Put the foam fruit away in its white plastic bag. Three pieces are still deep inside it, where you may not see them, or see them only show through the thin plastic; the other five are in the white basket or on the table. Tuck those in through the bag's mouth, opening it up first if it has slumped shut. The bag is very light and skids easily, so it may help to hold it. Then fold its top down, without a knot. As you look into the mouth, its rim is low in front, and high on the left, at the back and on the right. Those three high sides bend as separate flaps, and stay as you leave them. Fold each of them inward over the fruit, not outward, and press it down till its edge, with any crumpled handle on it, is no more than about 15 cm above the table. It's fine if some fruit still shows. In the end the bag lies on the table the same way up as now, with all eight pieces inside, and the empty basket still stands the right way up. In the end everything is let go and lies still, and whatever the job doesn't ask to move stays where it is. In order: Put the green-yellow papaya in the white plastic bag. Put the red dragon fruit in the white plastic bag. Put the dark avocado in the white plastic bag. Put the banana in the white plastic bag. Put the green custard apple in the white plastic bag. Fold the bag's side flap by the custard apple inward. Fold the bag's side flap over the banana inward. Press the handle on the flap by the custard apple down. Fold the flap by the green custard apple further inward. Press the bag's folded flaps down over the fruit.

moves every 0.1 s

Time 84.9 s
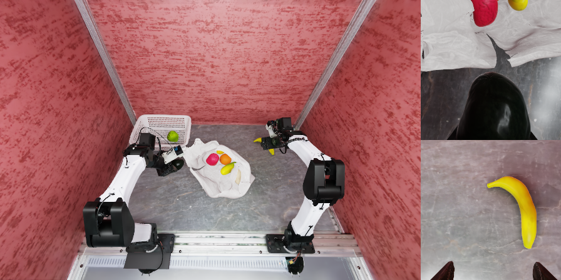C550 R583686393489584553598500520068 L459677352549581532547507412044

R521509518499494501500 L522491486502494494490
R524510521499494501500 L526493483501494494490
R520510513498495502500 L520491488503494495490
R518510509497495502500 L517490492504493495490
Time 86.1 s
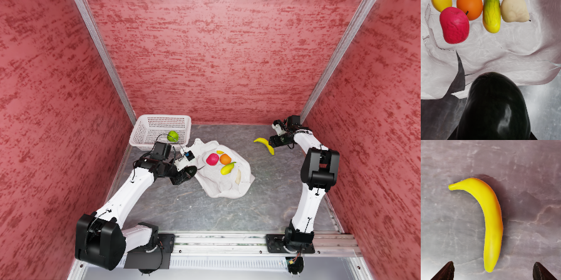C550 R599696404487587548596499529068 L475678342556577529553493415044

R505502502498498503500 L501493501507496500490
R504501500498499503500 L499492502507496501490
R501500498498499503500 L498491504507496501490
R498499497499499503500 L496491505507497501490
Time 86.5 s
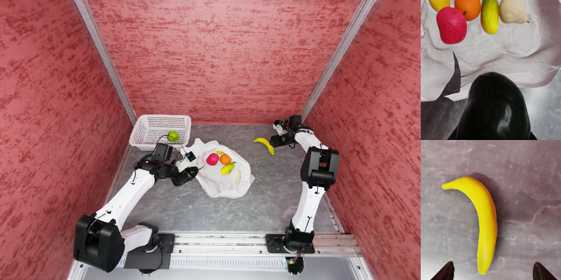C550 R600697405486587547596499529068 L476679341556577529554492416044

R497497498499499503500 L496491505508497501490
R498497498 L496491504508498501490
R498497498 L496491504508498501490
R498498498 L496492504506498501490
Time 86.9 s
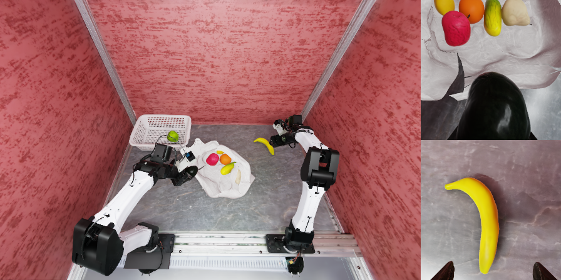C550 R600696405485587547595500530068 L476677341556576533555496416044

R499499498 L497495503504499501490
L498499502
hold
hold
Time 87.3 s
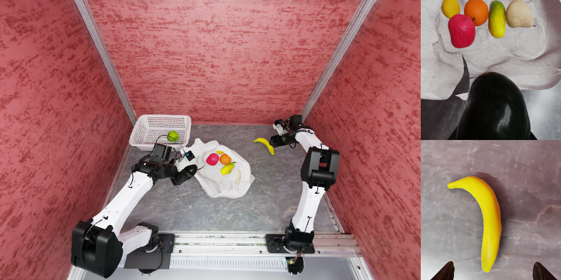C550 R600696404484587546595502530068 L475676342555576535556498417044

hold
hold
R499510504505502501500 L512507506501498500490
R498520507509503502500 L523515512503496500490
R497528508512504504500 L531519517503494500490
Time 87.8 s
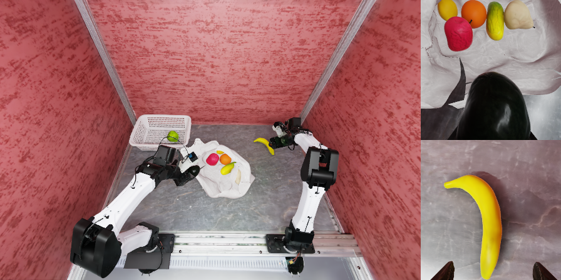C550 R599702404483586548595502530068 L480679342555576536555500416044

R497523511513504503500 L532521524504492500490
R497512519515504503500 L532519530505489499490
R497506523515503502500 L531517530506489499490
R496510521512503502500 L531519530507488499490
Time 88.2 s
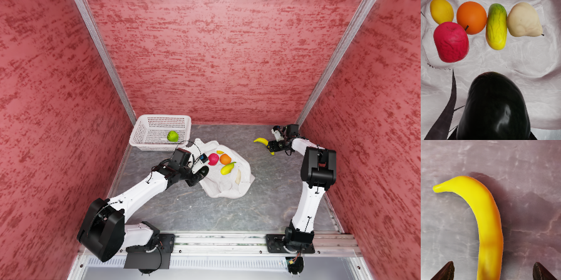C550 R599708406483581556596502527068 L489686346552576539558502419044

R495518517507502501500 L529521531508487499490
R496522513504502501500 L527521530508488499490
R495520509503501501500 L524524531509487500490
R495514508 L522525532511486500490
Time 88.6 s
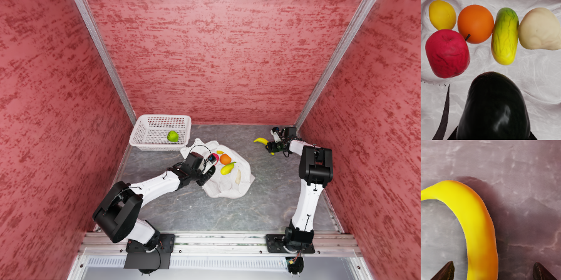C550 R600714410483579560597502525068 L499696353547574548565508425044

R494509508 L520525530511486500490
R494506506502500500460 L519526531510487500490
R493504504501500500460 L519523533509489499490
R494501503501500500460 L519520534507492498490
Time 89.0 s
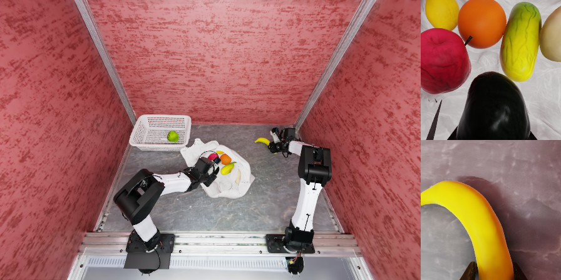C550 R600716411483578560597502525025 L504707360540572557572514432044

R494499504502500500471 L520516533506494498490
R495499504502500500480 L515509524504496498490
R495499504502500500486 L510502516503497498490
R495500503502500500486 L506497510503498498526
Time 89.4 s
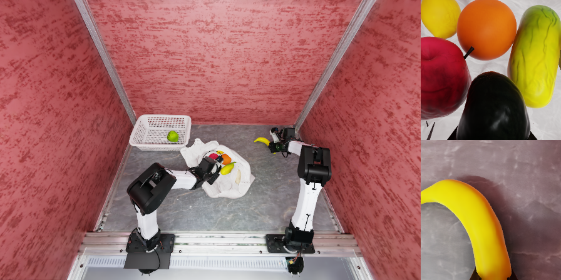C550 R599716411483578560597502525016 L507711365539571559573515434044

R497500502501501500486 L506496509503498498526
L505497508502498499523
R501502499 L505498507
R502503498 L504499505
